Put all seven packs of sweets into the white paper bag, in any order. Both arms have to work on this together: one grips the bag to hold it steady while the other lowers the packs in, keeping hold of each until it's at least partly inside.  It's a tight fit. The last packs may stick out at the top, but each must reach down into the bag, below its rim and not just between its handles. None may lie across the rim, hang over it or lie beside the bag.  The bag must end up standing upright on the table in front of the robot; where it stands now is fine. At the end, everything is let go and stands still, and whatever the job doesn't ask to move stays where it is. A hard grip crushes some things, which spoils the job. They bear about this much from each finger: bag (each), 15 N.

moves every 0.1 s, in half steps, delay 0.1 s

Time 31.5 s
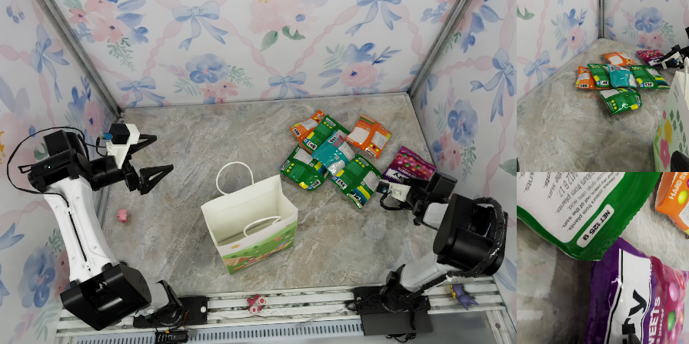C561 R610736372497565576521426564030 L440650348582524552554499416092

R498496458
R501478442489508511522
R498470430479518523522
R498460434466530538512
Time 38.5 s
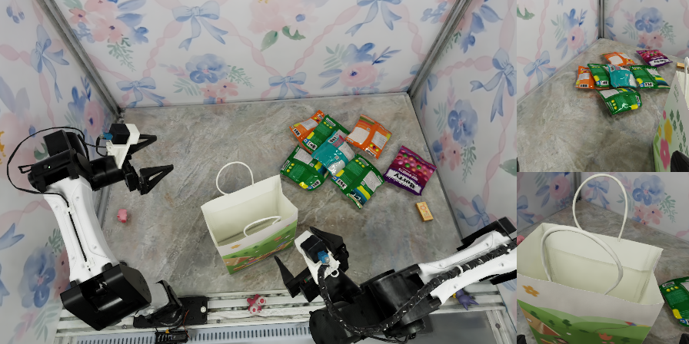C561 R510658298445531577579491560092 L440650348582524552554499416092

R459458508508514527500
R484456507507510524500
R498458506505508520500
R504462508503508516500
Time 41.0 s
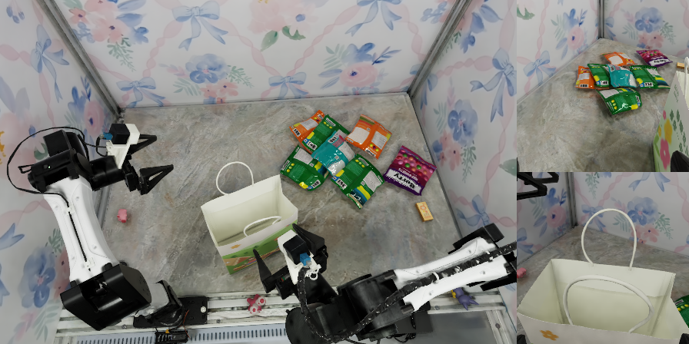C561 R502652299447521582584498554092 L440650348582524552554499416092

R485508523506508502500
R469512546510518505500
R460520566514526507500
R456526568516530507500
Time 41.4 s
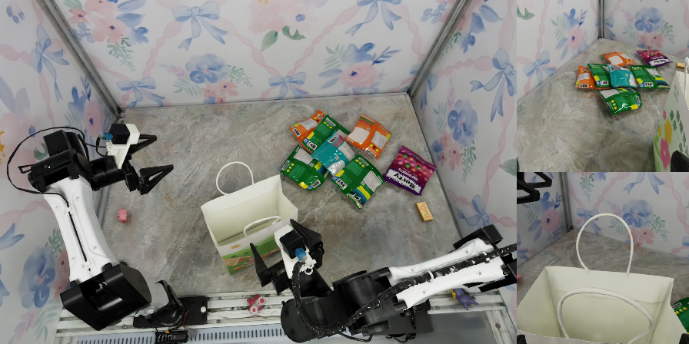C561 R500653303451519585587498550092 L440650348582524552554499416092

R465530552514522507500
R478532539510516509500
R491528525508508508500
R497524518506506508500
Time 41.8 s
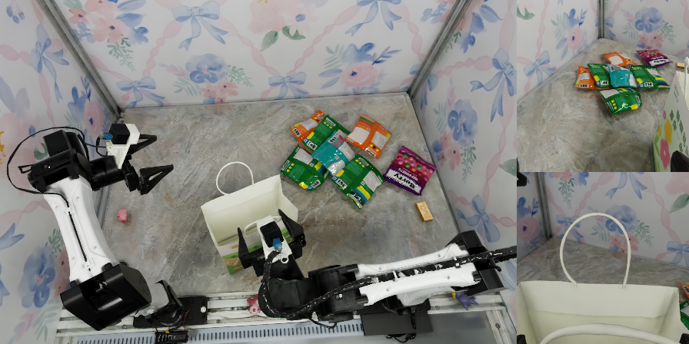C561 R494659311460514591591496541092 L440650348582524552554499416092

R499514512504504506495
R500508508502504504495
R502506506502504502495
R502510506502504500495
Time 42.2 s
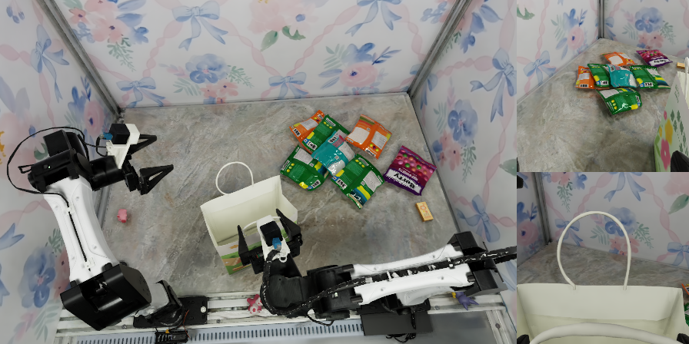C561 R494661312461512591592498540087 L440650348582524552554499416092

R502510506502502500495
R504510506502502500495
R504510504500502500495
R504510504500502498495
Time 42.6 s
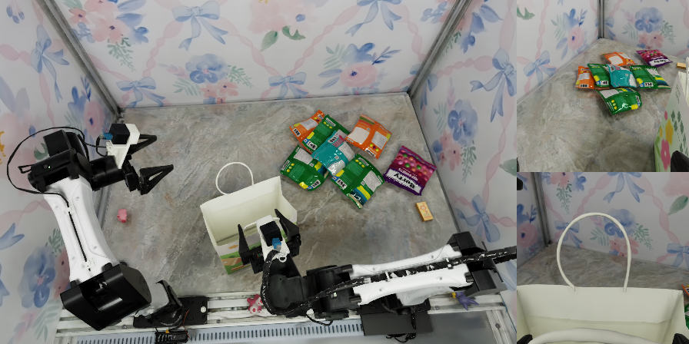C561 R494661313461511591592498539084 L440650348582524552554499416092

R504510502500502498509
R504510502
R502510502
R500512500
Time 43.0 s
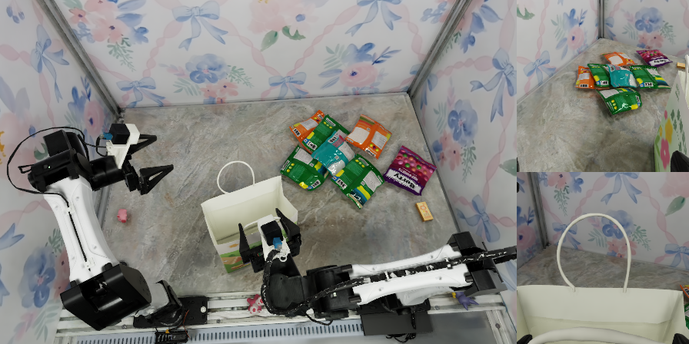C561 R494660313462510592592499538084 L440650348582524552554499416092

R500512500
R500512498
R498512498
R498512498
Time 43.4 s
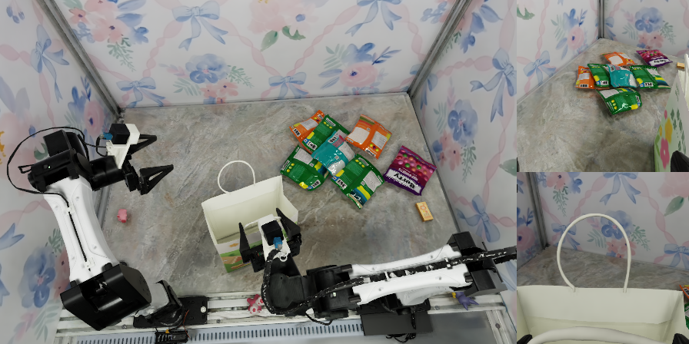C561 R494660313463510592593499538084 L440650348582524552554499416092

R498502502498494496500
R498492506498490496500
R495490520498478496500
R494488532500464496500
R492484540500454498500
R482480537500446500500
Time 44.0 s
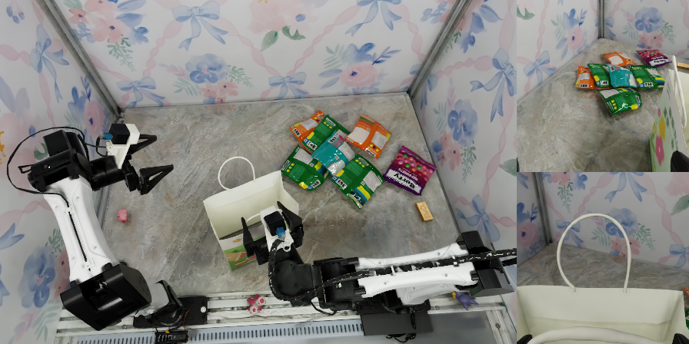C561 R496661319457512589590498544084 L440650348582524552554499416092

R470480534502436500500
R464482530504430500500
R462484528504426500500
R459486524504424500500
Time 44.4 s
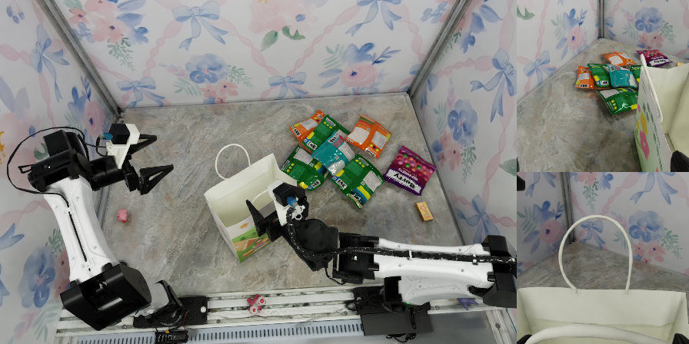C561 R496661330439513578579500561084 L440650348582524552554499416092

R455488519504420500500
R453490515504418498500
R449492513506418498500
R447488513506418498500
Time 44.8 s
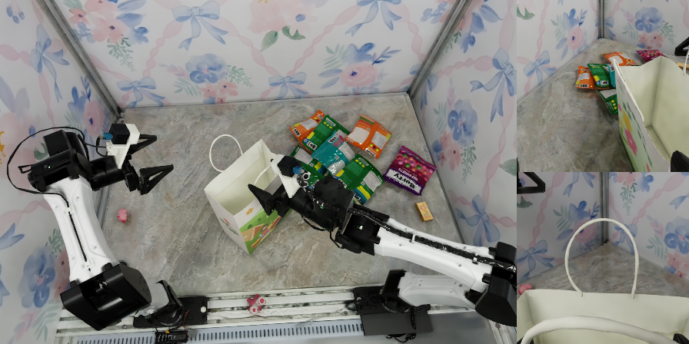C561 R495662342421515559560502580083 L440650348582524552554499416092

R447462511508418506500
R451442513511418513500
R453450513509418513500
R455460513509420511500
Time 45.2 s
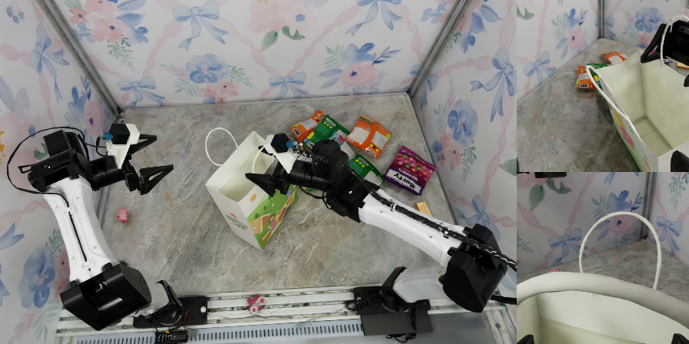C561 R490664352407517532533504594083 L440650348582524552554499416092

R461466512510426509500
R467472510510432507500
R474474506510438507500
R476474507510442507500
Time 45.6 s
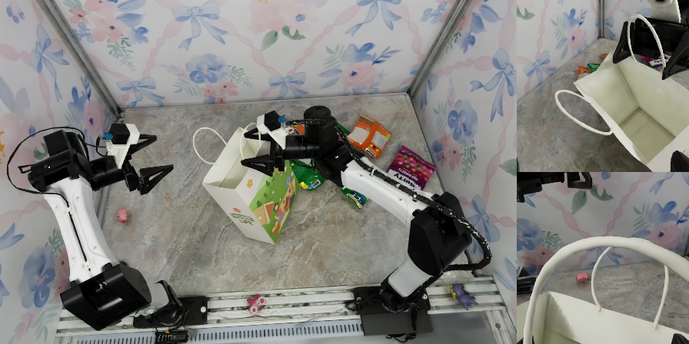C561 R484663360401514503504505600083 L440650348582524552554499416092

R478474505510446507500
R480472507510448507500
R482470503510452507500
R484472499508454506500
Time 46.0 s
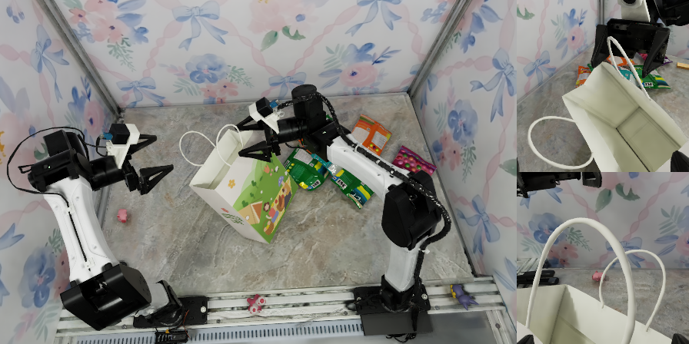C561 R480664367402514483484505599083 L440650348582524552554499416092

R488478495506456506500
R490486491504460506500
R497494484502468506500
R503496474498476506500
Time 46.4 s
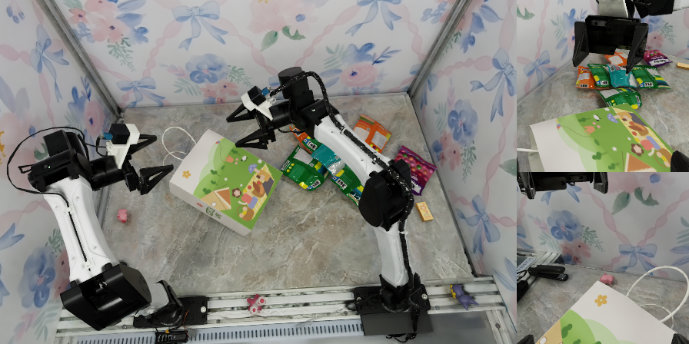C561 R477663371406514469469502595083 L440650348582524552554499416092

R508490470498482506500
R505478474502486508500
R503474478503488510500
R501472480505488510500
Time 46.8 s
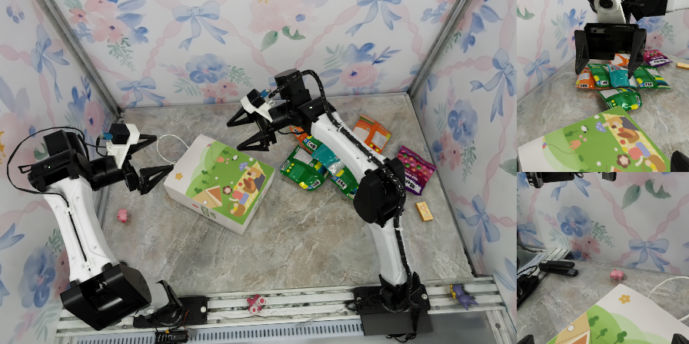C561 R477666370408515465465506594083 L440650348582524552554499416092

R501472482505488510500
R501472484506490508500
R499480488504494506500
R498494492
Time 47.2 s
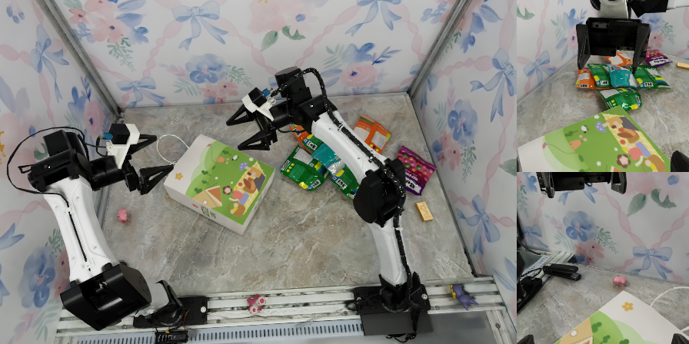C561 R478662369409512462461502592083 L440650348582524552554499416092

R496504496
R496504498
R498506498
R498506500498500500495
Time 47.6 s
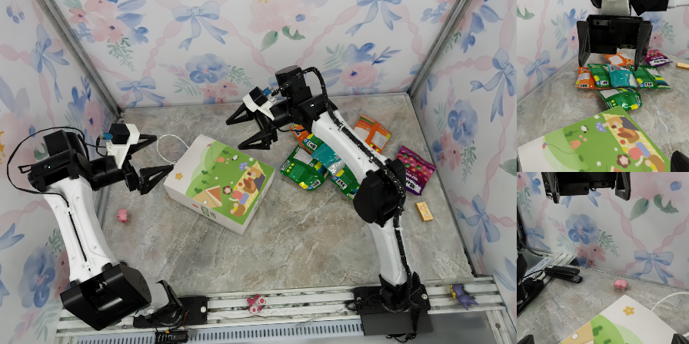C561 R478661368409512461460501592083 L440650348582524552554499416092

R500504500498500500495
R500496500500500500495
R500492500502500500495
R500494498500500500495
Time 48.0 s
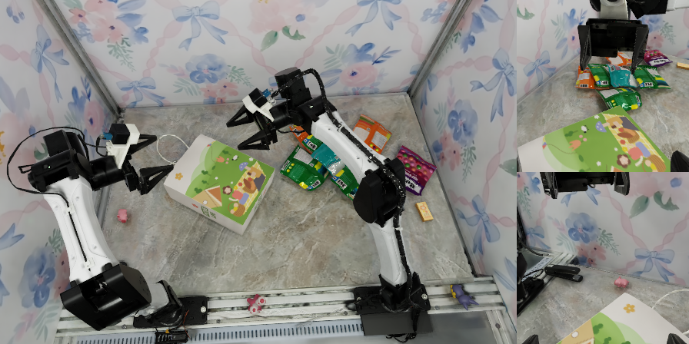C561 R478663368409512461461502592076 L440650348582524552554499416092

R500492500502500500495
R500494500502500500495
R500494500502500500495
R500500500500500500495
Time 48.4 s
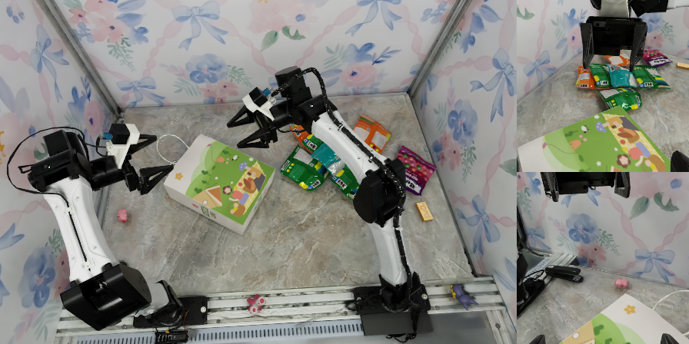C561 R478662368409512461461502592069 L440650348582524552554499416092

R500506502500500500495
R500506502500500500495
R500506502500500500495
R500506500500500500495
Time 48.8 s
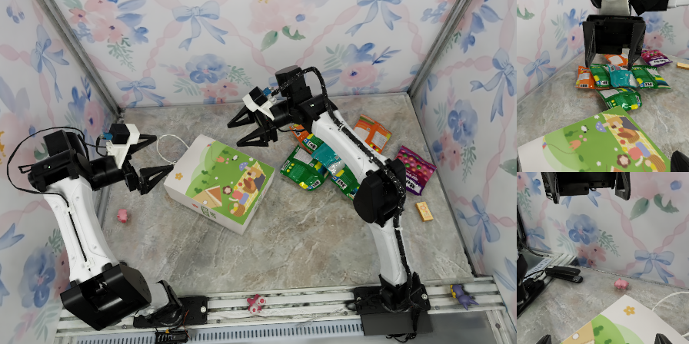C561 R478661368409512461461501592061 L440650348582524552554499416092

R498506500500500500495
R500506500500500500495
R500506502498500500495
R500504502498500500495
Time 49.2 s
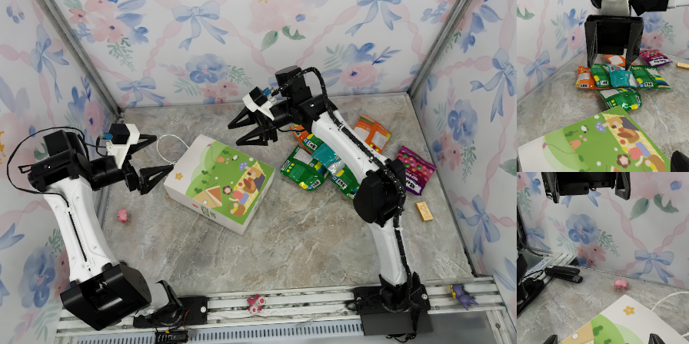C561 R478662368409512461460501592054 L440650348582524552554499416092

R500502500500500500495
R500500500500500500495
R500500500498500500495
R500500500498500500495
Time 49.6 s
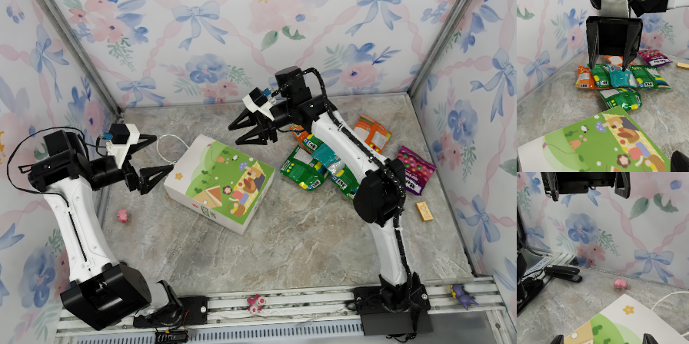C561 R478662368409512461460501592047 L440650348582524552554499416092

R500500498498500500495
R500496498500500500495
R500494498500500500495
R502492498500500500495
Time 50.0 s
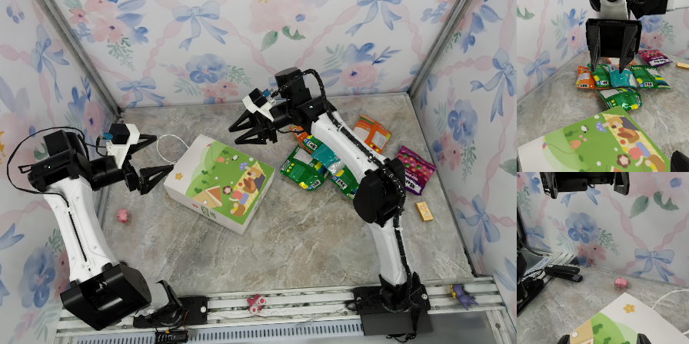C561 R478663369409511461461502592040 L440650348582524552554499416092

R502492498500500500495
R502492498500500500495
R500492498500500500495
R500492498502500500495
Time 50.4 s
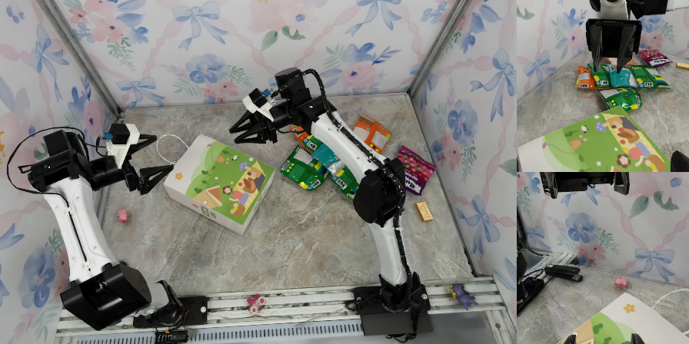C561 R478663369409512461461502592032 L440650348582524552554499416092

R500492498502500500495
R500492500502500500495
R500498500502500500495
R500502502502500500495
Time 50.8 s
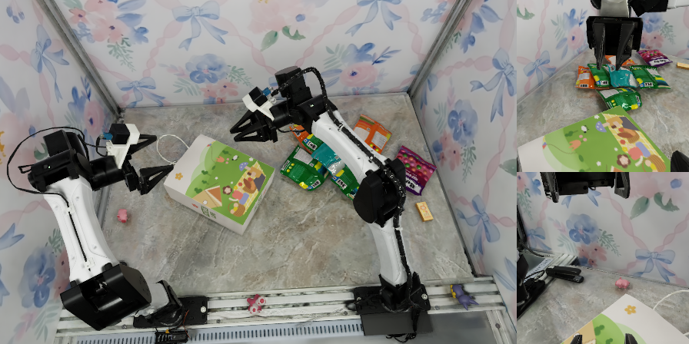C561 R478662368409512461461503592025 L440650348582524552554499416092

R500506502502500500495
R500506502502500500495
R498506502500500500495
R498504502500500500495
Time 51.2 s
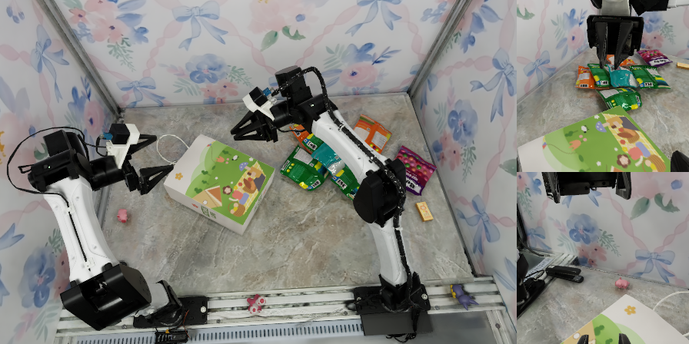C561 R478662368409512460460502592018 L440650348582524552554499416092

R498504504500500500495
R500504504500502500495
R498504504500500500495
R498504502500500500495
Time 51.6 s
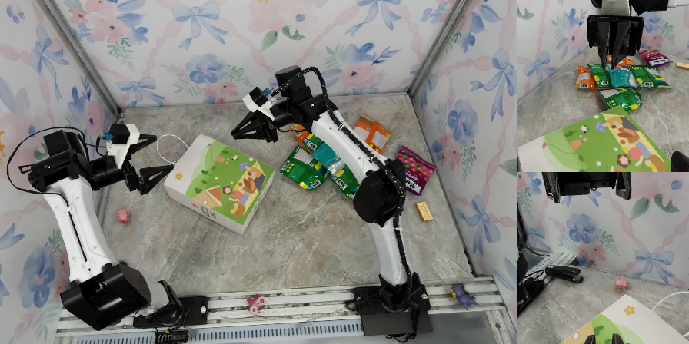C561 R478661368409512461460501592010 L440650348582524552554499416092

R498506500498500500495
R500504500
R500504500
hold
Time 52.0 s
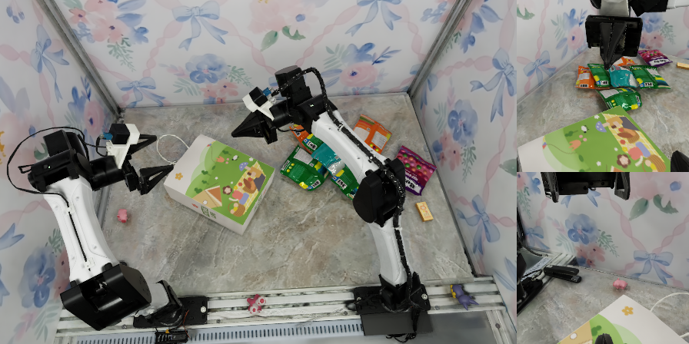C561 R478662369409511461460501592000 L440650348582524552554499416092

hold
hold
R502498498
R502494498
